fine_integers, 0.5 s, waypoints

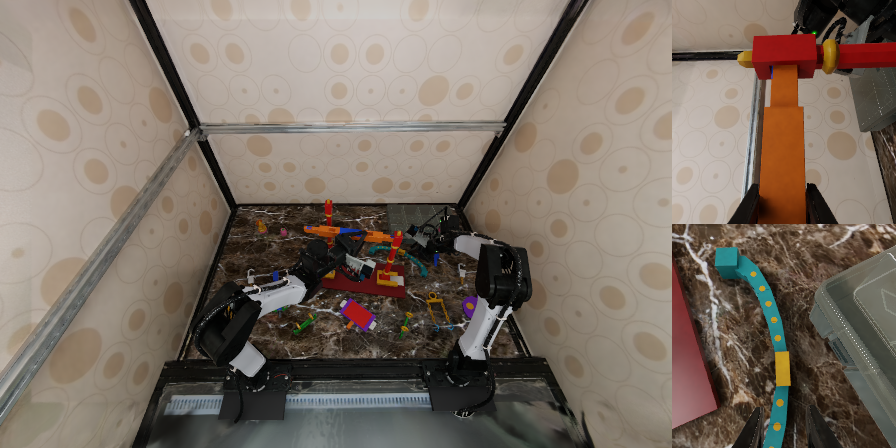R 433 -257 63, 38 52 -76, 84 -53 6, 25. L 341 -25 276, 61 -79 3, 5 0 -100, 26. Camera -126 71 897, 65 -2 -76, -2 -100 0
43322,-25717,6285,-23592,-13336,-9104,2519,34130,-2534,27616,-5744,18096,-18453,2642

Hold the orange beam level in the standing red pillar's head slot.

43325,-25677,6259,-23542,-13375,-9120,2552,34070,-2811,27569,-5793,18129,-18458,1399
